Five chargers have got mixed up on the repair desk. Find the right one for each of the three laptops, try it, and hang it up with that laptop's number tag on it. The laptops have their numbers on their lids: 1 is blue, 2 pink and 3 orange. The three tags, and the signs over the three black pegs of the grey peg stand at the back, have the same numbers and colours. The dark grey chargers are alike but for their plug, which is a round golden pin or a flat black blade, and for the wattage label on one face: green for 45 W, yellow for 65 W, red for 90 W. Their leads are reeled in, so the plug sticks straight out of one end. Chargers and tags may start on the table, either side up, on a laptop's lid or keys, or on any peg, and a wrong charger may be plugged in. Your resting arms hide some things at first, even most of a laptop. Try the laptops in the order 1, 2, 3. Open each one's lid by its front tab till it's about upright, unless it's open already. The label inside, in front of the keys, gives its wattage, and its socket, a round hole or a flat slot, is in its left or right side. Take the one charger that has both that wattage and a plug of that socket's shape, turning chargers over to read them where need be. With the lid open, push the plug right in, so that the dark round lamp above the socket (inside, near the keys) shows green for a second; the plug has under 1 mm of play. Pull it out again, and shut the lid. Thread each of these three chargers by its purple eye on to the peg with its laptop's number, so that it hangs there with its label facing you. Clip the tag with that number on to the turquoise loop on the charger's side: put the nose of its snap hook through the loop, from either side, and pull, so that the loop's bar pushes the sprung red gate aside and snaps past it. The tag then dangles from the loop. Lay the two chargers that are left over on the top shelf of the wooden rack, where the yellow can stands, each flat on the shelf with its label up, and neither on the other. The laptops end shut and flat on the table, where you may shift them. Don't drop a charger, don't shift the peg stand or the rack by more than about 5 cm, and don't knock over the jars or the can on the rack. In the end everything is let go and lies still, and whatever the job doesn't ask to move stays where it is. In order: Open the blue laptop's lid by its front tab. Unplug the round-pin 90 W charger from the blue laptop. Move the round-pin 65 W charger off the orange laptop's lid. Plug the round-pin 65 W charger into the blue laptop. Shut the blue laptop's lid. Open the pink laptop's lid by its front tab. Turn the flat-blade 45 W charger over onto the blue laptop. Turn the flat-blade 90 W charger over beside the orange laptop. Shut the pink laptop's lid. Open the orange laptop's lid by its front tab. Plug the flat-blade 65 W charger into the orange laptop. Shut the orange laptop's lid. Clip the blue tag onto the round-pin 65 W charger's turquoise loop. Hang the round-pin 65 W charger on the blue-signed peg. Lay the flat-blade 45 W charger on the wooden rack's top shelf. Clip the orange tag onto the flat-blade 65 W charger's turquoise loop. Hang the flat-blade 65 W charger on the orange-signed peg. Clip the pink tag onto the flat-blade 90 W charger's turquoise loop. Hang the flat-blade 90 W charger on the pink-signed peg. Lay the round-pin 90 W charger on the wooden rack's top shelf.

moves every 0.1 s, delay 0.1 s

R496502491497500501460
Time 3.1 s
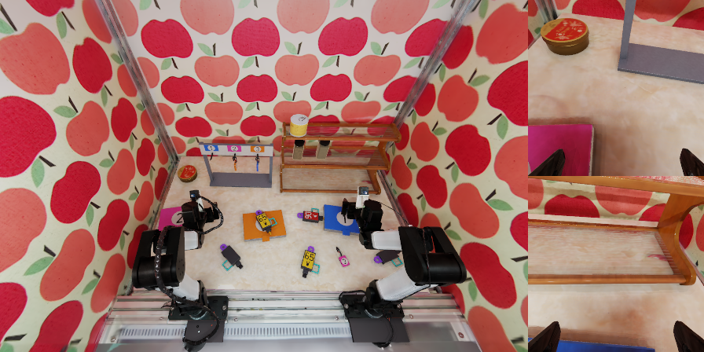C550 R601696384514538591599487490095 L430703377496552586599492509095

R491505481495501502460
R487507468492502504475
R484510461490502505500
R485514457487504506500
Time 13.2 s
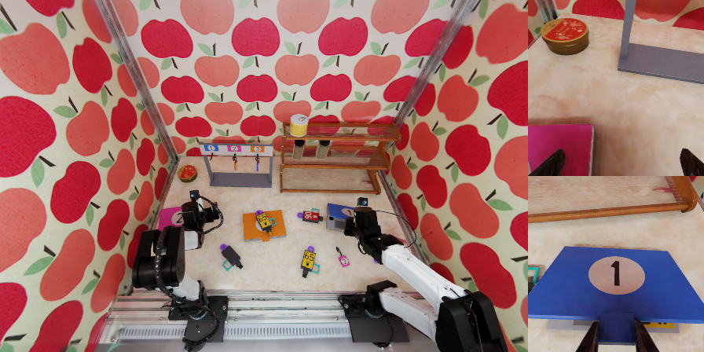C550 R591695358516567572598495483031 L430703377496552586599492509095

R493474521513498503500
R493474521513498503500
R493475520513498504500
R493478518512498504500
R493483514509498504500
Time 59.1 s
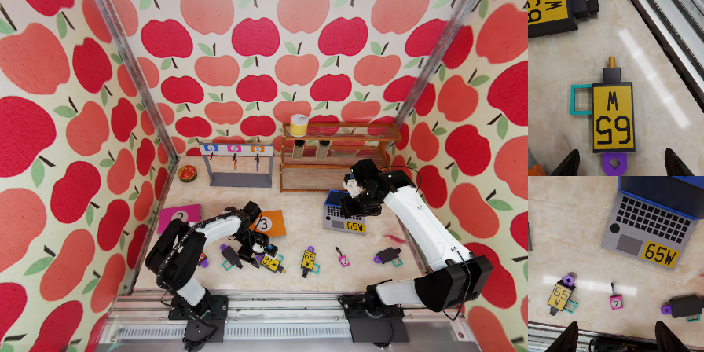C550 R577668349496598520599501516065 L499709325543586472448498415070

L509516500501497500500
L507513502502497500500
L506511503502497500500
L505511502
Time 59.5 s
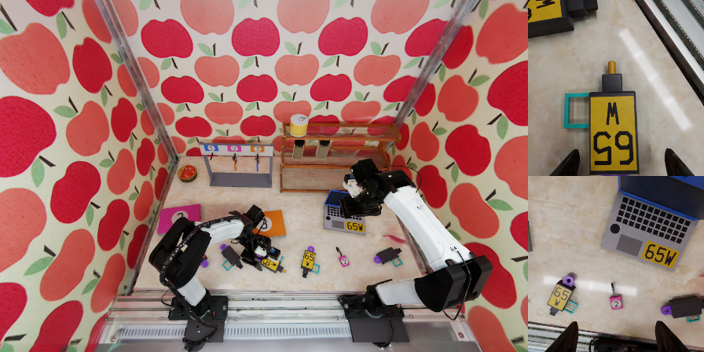C550 R577668349496598520599501516065 L501712323543586473448499414070

L505511501
L504512501
L503511501
L502509502
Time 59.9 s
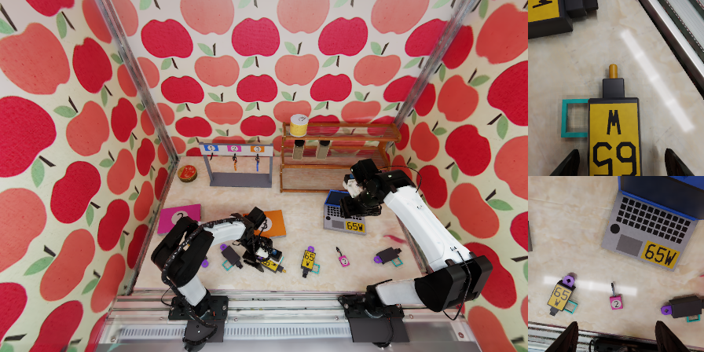C550 R577668349496598520599501516065 L502714323544586473449499414070

L501507502
L500505502
L500505501
L499505501
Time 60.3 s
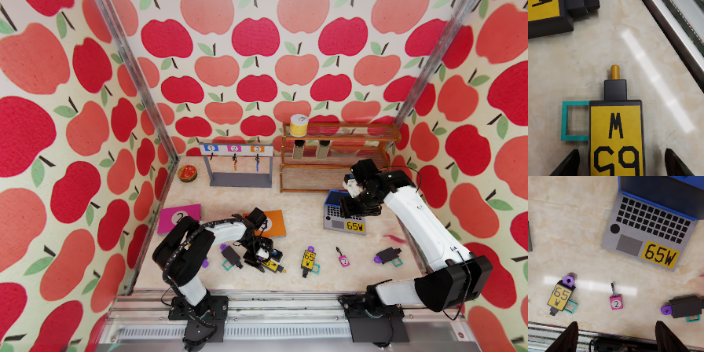C550 R577668349496598520599501516065 L503715323544586474449500414070

L499505501
L499504501
L499503502
L499502502
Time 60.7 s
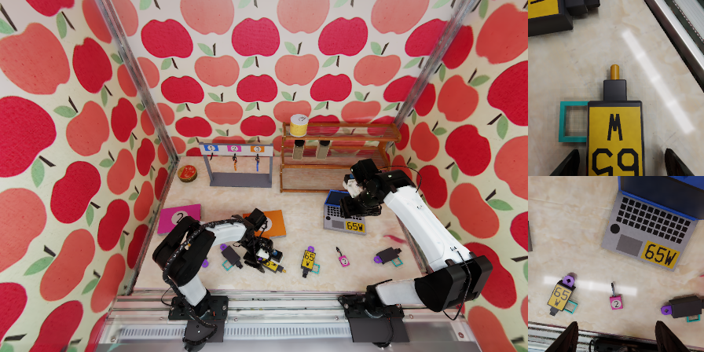C550 R577668349496598520599501516065 L503716323544586474450500413070

L499502501
hold
hold
hold
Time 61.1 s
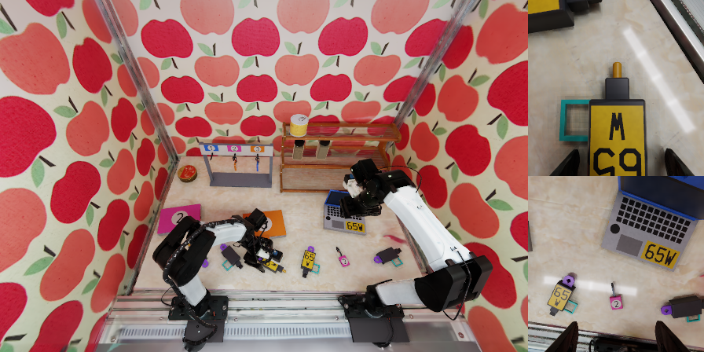C550 R577668349496598520599501516065 L503716323544586475450500413070

hold
L500500500499500500460
L500500500499500500460
L500500500500500500460
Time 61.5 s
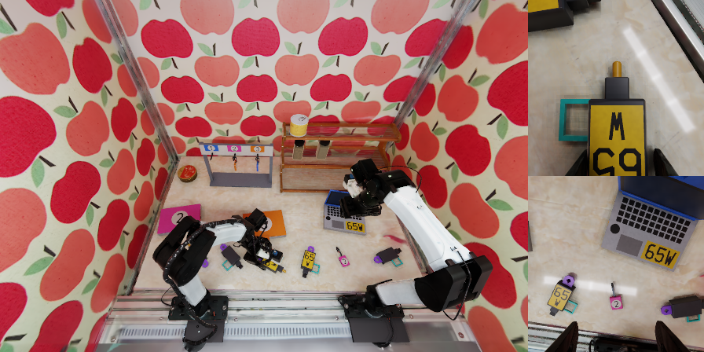C550 R577668349496598520599501516065 L503717323544586475450500413048

L500499500500500500460
L500499500500500500460
L500499500500500500460
hold
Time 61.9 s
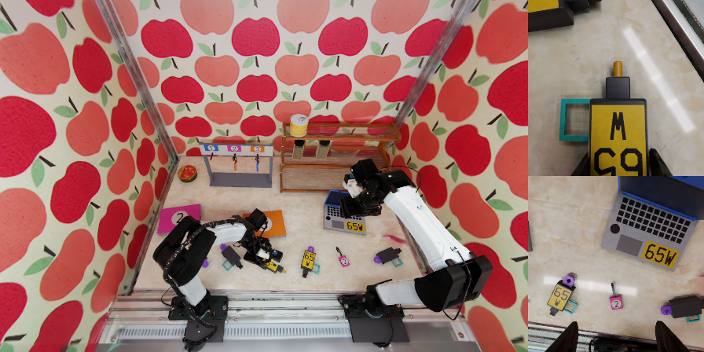C550 R577668349496598520599501516065 L503717323544586475450500413044

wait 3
L500490500
L500481500
L505467506
L512454514501499499490
L522456526502497497490
L525466530501496497490
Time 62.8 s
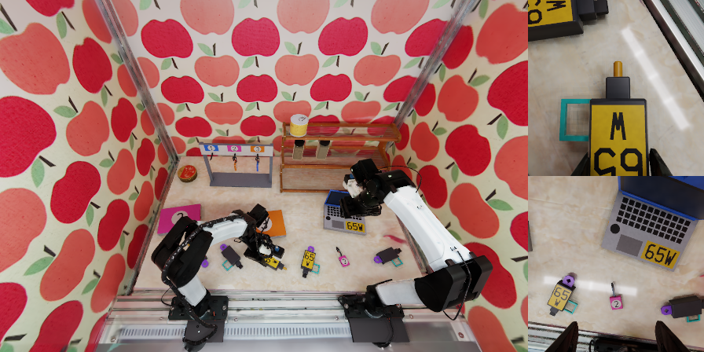C550 R577668349496598520599501516065 L505707327543587475451499413044

L525478530499495499490
L526487531498495500490
L528487532498495500490
L530485534500495499490
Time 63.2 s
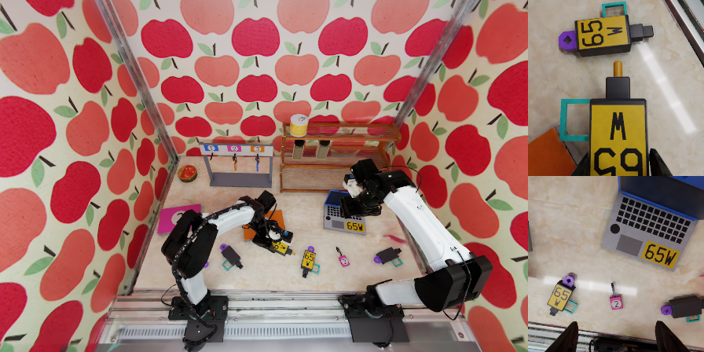C550 R577668349496598520599501516065 L512703336544587477455499411044

L522486524500496499490
L521487524500496499490
L522487526499496499490
L529486534500495499490
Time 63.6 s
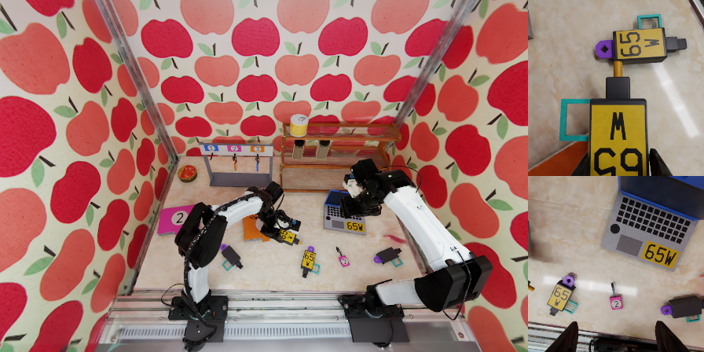C550 R577668349496598520599501516065 L519701345544587478458498409044

L522488526501496498490
L520491526501495498490
L519495528500494499490
L523497537500493498490
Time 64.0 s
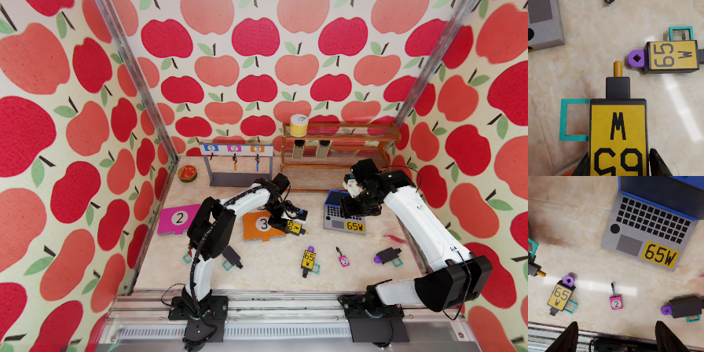C550 R577668349496598520599501516065 L526699355545587480463498407044

L522504540501492498490
L519510538500491498490
L516514539501490498490
L515518540501489498490
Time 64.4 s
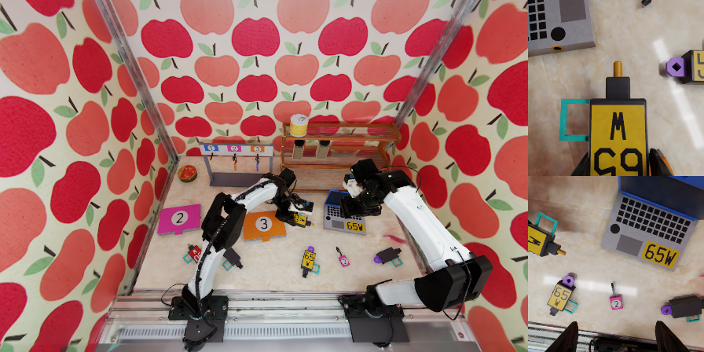C550 R577668349496598520599501516065 L532704365546587482469496405044

L514517540503489497490
L514513538504490497490
L516510530504493496490
L518506523505495495490
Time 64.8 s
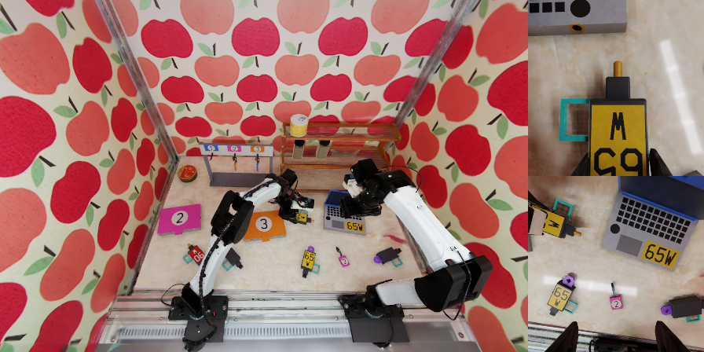C550 R577668349496598520599501516065 L535712372545588484477494403044

L516502517505497495490
L516499514505498496490
L517498513504499496490
L517497512504500496490
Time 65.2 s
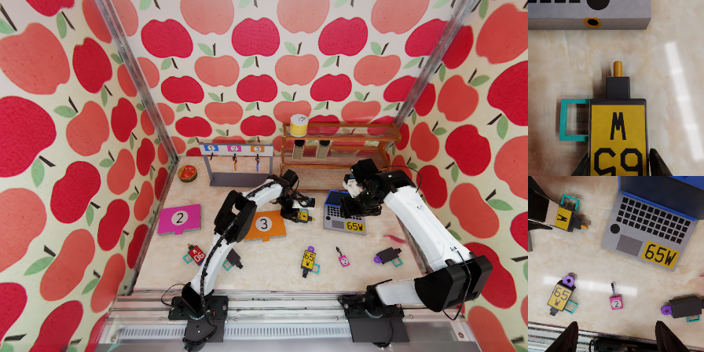C550 R577668349496598520599501516065 L536715374546588486480494402044

L517496510504500496490
L516495509504500496490
L517495509504500496490
L516495510504500496490
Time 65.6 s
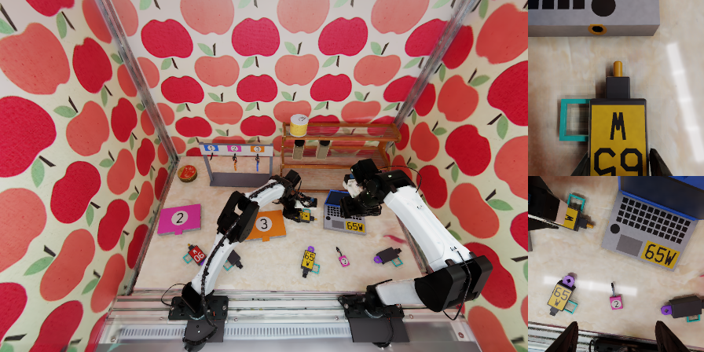C550 R577668349496598520599501516065 L539716375546587486480495402044

L515495510504500496490
L512494509503499497490
L510494508503499497490
L509494508503500497490
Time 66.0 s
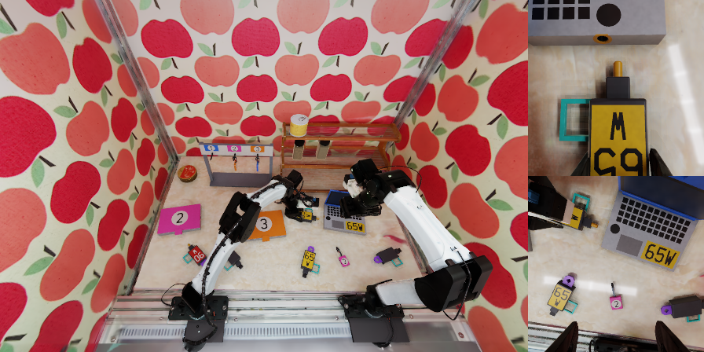C550 R577668349496598520599501516065 L541716375547587487480496402044

L508494507503500497490
L508494507503500497490
L508494507503500497490
L507495506503500497490
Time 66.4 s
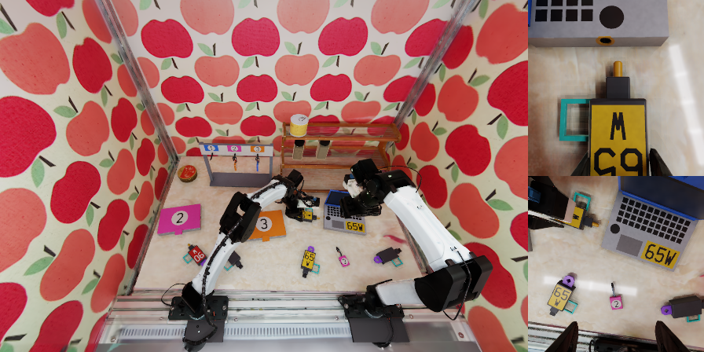C550 R577668349496598520599501516065 L542716376547587487480496402044

L505496504502500498490
L503498503
L502499502
L502499502
